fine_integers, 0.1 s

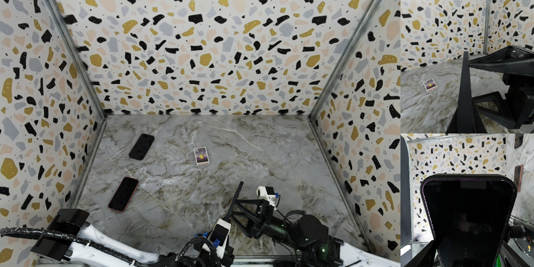R 114 -53 262, 43 90 8, -4 11 -99, 74. L 73 -16 266, 89 -45 -7, -45 -89 -2, 9. Camera -138 62 889, 65 -1 -76, 0 -100 1
11441,-5254,26176,-14469,3838,-2936,7369,7296,-1552,26647,20434,-5089,19059,869

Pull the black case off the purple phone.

11434,-5263,26401,-14400,3821,-2940,6310,7305,-1539,26657,20480,-5092,19007,3016
